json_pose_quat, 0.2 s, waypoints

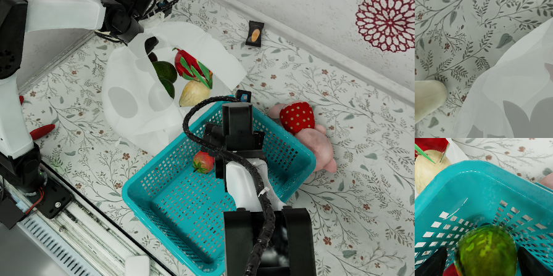R 360 4 59, 50 44 -75, 51 -85 -15, 83. L 446 352 66, 46 19 -87, -12 -95 -27, 3. Camera 7 -204 795, 38 30 -88, 62 -79 0
{"right": {"position": [0.360, 0.004, 0.059], "rotation": [0.161, -0.907, -0.227, -0.317], "gripper": 0.083}, "left": {"position": [0.446, 0.352, 0.066], "rotation": [0.121, -0.962, 0.091, -0.227], "gripper": 0.003}}

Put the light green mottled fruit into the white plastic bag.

{"right": {"position": [0.363, 0.003, 0.049], "rotation": [0.155, -0.912, -0.216, -0.313], "gripper": 0.082}, "left": {"position": [0.446, 0.352, 0.065], "rotation": [0.122, -0.962, 0.091, -0.226], "gripper": 0.000}}
